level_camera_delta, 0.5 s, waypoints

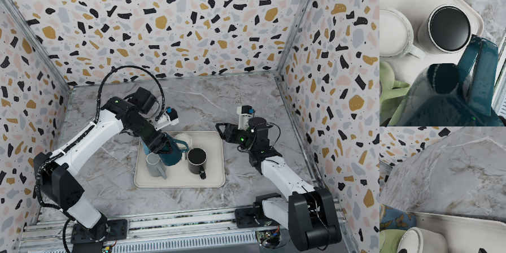R 112 779 500, -59 39 71, 73 64 25, 56. L -108 736 399, 51 86 -7, 50 -36 -79, 77. Camera 943, -2 84 54, 100 2 0

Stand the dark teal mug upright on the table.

R421464473461466558499 L485467538460456435459
